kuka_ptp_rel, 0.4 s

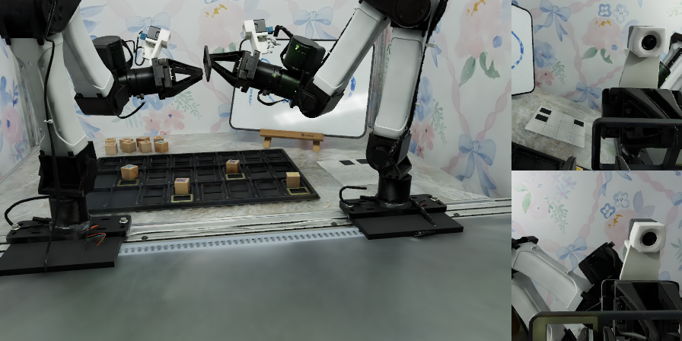R joints 48 84 26 80 -33 35, 182 32 293, 13 94 31, 92 0 -39, 11. L joints -17 79 25 70 68 -38, 230 67 260, 5 -99 11, -91 0 41, 27. Camera -756 90 373, 93 -15 -32, -16 -99 0

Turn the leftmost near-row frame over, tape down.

R: PTP_REL {A1 -0.11, A2 0.03, A3 0.10, A4 0.10, A5 -0.23, A6 0.18}
R: GRIP(0.0)
L: PTP_REL {A1 0.03, A2 0.65, A3 -0.09, A4 1.53, A5 0.09, A6 -0.93}
L: GRIP(26.9)
